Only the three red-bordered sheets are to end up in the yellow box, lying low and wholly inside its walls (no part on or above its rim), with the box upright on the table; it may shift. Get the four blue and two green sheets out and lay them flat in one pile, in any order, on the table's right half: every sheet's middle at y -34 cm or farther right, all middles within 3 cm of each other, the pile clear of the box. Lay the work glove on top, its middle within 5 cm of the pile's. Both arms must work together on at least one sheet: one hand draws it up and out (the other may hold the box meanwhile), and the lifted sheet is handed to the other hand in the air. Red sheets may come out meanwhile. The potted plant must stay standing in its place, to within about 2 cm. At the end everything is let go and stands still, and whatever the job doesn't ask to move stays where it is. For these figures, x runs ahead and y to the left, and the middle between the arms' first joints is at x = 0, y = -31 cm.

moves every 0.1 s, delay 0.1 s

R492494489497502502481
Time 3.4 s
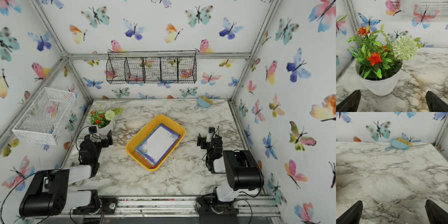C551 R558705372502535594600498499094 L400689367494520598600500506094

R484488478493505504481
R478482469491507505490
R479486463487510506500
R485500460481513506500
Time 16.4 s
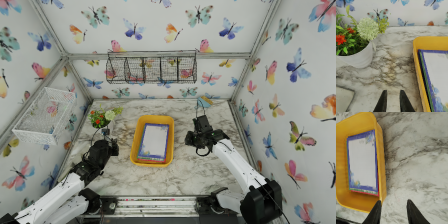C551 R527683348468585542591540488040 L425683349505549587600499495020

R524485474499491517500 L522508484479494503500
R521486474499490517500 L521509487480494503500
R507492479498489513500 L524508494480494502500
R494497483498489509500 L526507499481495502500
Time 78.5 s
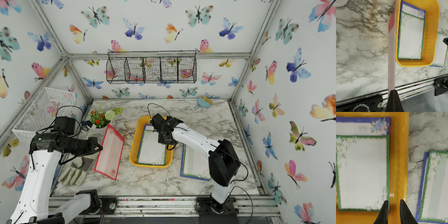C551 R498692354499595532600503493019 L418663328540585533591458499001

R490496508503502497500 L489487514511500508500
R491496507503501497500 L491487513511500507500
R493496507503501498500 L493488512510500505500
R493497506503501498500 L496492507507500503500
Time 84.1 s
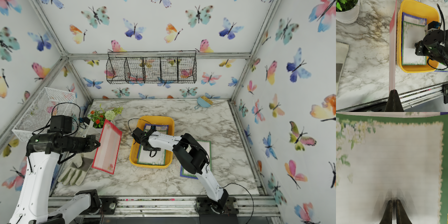C551 R476720360508592538600494492009 L416660331534584542593465494001

R496503498497499500540
R493505498496499500540
R491505498495499500537
R491506499495499500517
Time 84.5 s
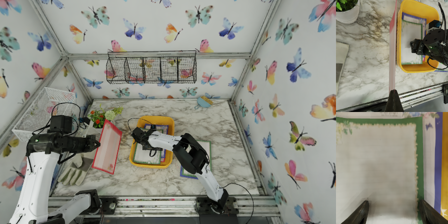C551 R476719361509591540599494491083 L416660331534584542593465494001

R494506497495499502500
R497506495496498504500
R498506494496498506500
R499505493496498508500
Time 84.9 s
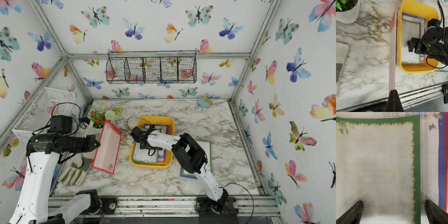C551 R474720362507591540600496491093 L416660331534584542593465494001

R499504492495498508500
R499503493495498509500
R498502493495497506500
R498501493495497504500
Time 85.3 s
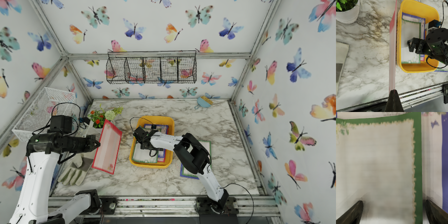C551 R474721362500591541599504490093 L416660331534584542593465494001

R498501493495497502500
R498501493495497502500
R498501493495497502500
R498501493495497502500
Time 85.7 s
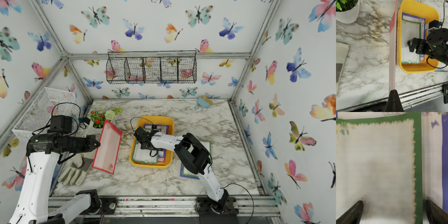C551 R474721362500591541599505491093 L416660331534584542593465494001

R498501493496498502500
R498501494496498502500
R498501494497499501500
R498501495
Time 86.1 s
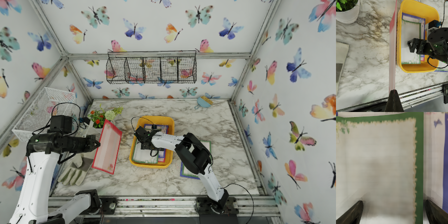C551 R474721361498592539600505493093 L416660331534584542593465494001

R499501496
R500501498
R500501498
R500501498
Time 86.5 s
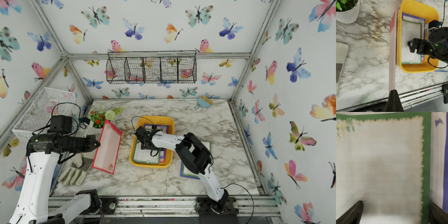C551 R474720361497592538600506493093 L416660331534584542593465494001

hold
hold
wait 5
R500501499499501502460
R501501499500501503460
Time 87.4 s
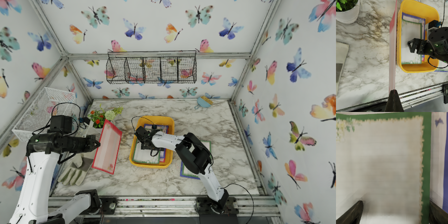C551 R475721361498593537600506493084 L416660331534584542593465494001

R500502499500501504460
R499502502501501504460
R498502503502501503460
R498502504502501502475
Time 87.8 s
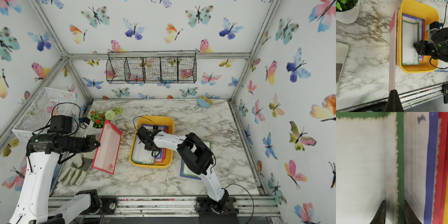C551 R476720359495593535599508493026 L416660331534584542593465494001

R502498504503501501492
R506496504503501500500
R507492504503501500500
R507489504503501501500
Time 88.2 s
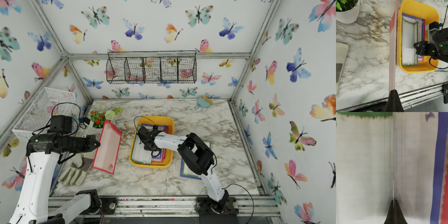C551 R474721359489593535599514493001 L416660331534584542593465494001

R507485504503501502500
R508481505503501504500
R512466506504501511500
R515451508505502519500
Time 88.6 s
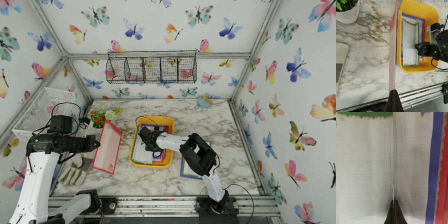C551 R476720357487593534598516493001 L416660331534584542593465494001

R516438509507502525500
R510428515510501529500
R504424516513501531500
R503426515514500531500
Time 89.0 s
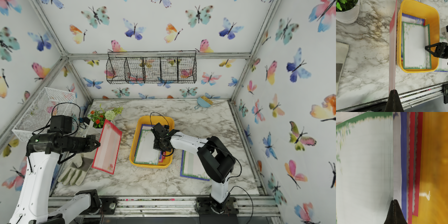C551 R485709354471591529593534488001 L416660331534584542593465494001

R505429513514500531500
R506429512513500531500
R507427512513501531500
R508425511513501531500
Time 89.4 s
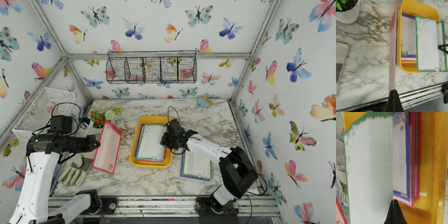C551 R490697353451581532582555487001 L416660331534584542593465494001

R509425510513502532500
R510425508513502531500
R504440509513501523500
R498453511512501515500
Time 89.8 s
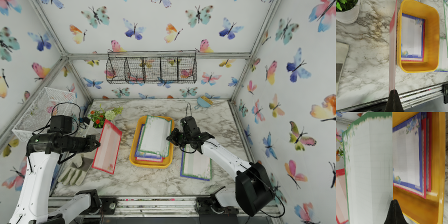C551 R496681352430562536561578486001 L416660331534584542593465494001

R495466512512501509500
R497472513511502506500
R498473514512502505500
R498473515512503504500
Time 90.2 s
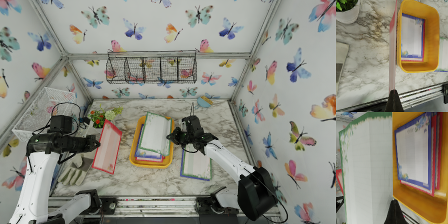C551 R496678351425556535556582487001 L416660331534584542593465494001

R498475513511503503500
R499478511510503503500
R500482510507502502500
R501488508505502501500
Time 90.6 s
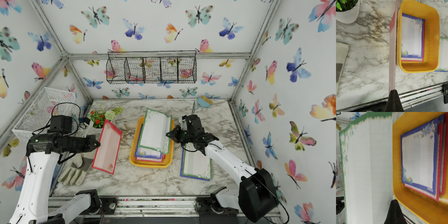C551 R495673353424551540553584493001 L416660331534584542593465494001

R500494504
hold
R501502500
R501502499
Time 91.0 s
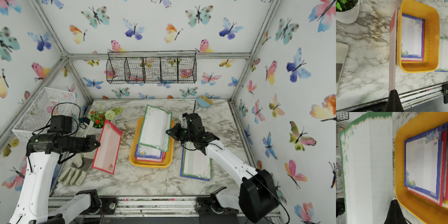C551 R495671355424549543552585495001 L416660331534584542593465494001

R500502499
R500502499
R500502499
R500502499
R500502499
R500502499
R500502499
R514503494
R529503490499501500500
R541504485
R529507484
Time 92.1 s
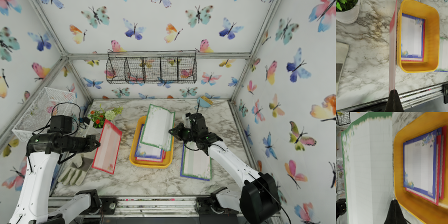C551 R501670355425548546552585494001 L416660331534584542593465494001

R526511481498497500500
R528514480497497500500
R537515477496498501500
R526510482497497501500
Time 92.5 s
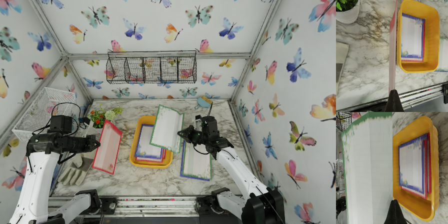C551 R512670352427548549551586493001 L416660331534584542593465494001

R523510480498496501500
R525512478497495501500
R535513476497497501500
R523511479497496501500
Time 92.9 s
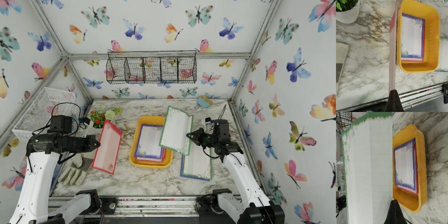C551 R522670349428547550550586492001 L416660331534584542593465494001

R519517477497494502500
R519523477496493502500
R528527478496495502500
R522536480497495502500
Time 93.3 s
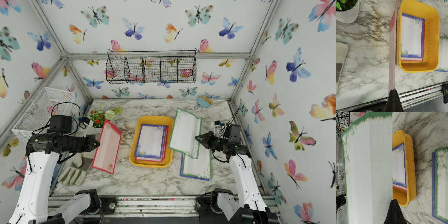C551 R535672346430548553551585491001 L416660331534584542593465494001

R513544481497493502500
R507548483497492502500
R502532488499493502500
R505530491500494501500
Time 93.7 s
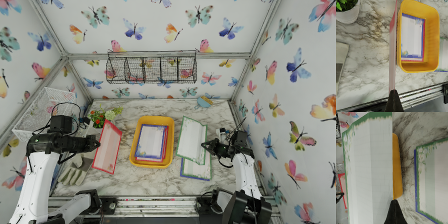C551 R542685342430551551553584488001 L416660331534584542593465494001

R508532491501495499500
R511539491499496499500
R513542490499496496500
R516541491500496492500
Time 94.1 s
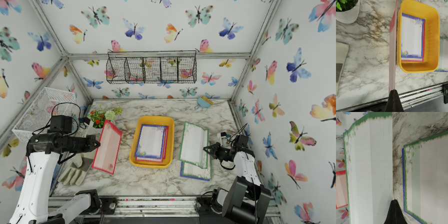C551 R547694341431553549555583488001 L416660331534584542593465494001

R516536492500497491500
R515537491499497490500
R512536491498497491500
R510536491497497492500
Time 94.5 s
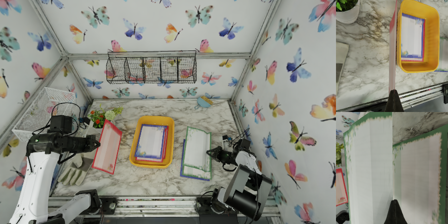C551 R553704341436560549563577489001 L416660331534584542593465494001

R506528491497498495500
R504524492498498496500
R502521492498499497500
R500521491497499498500
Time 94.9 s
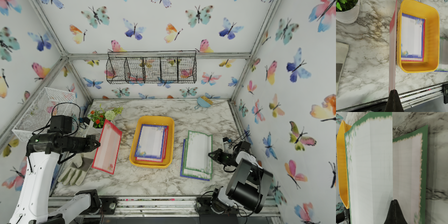C551 R557711341441565548569571490001 L416660331534584542593465494001

R499520490496499499500
R499518491496499499500
R499517491496499499500
R498517490496499500500
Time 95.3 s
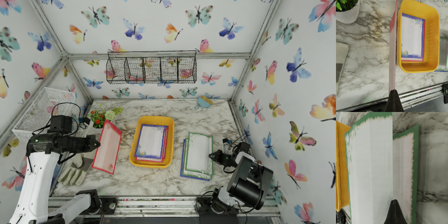C551 R558715341443567548573568490001 L416660331534584542593465494001

R498517490496500500500
R496515489496500501500
R495511489496500502500
R494509490496499503500
